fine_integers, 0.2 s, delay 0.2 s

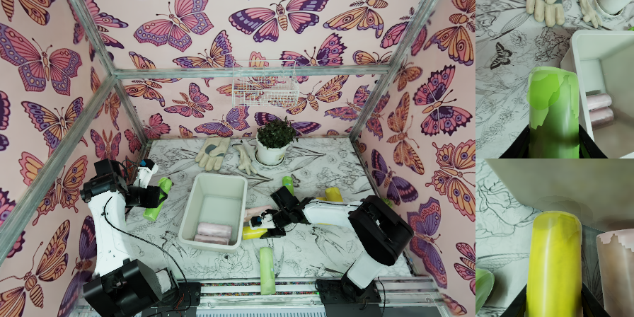R 210 -19 25, -7 63 -78, 98 19 7, 43. L 263 341 221, 45 -36 -82, -29 -92 26, 42. Camera -118 72 883, 63 0 -77, -1 -100 -1
21032,-1938,2523,-16155,-20154,-6448,4256,26327,34121,22094,26993,-3035,7310,4152

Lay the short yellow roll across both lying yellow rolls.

20421,-6164,10920,-19038,-18125,-7670,2013,26340,34114,22104,26984,-3053,7329,2024
